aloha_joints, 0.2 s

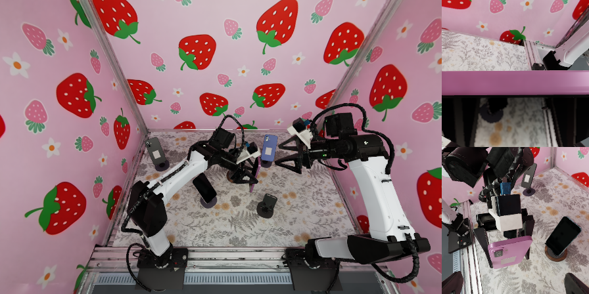R joints 7 80 102 -78 -56 -36, 255 -138 400, 22 86 -46, 90 -36 -24, 95. L joints -38 99 90 -41 57 26, 243 -59 285, -24 -88 -42, -94 11 31, 71. Camera -114 70 888, 63 0 -77, 0 -100 0
[-0.662, 1.731, 1.570, -0.724, 0.989, 0.452, 0.74, 0.115, 1.394, 1.774, -1.361, -0.978, -0.627, 0.99]

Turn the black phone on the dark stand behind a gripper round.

[-0.645, 1.742, 1.631, -0.811, 1.113, 0.570, 0.62, 0.127, 1.397, 1.742, -1.415, -1.057, -0.695, 1.00]
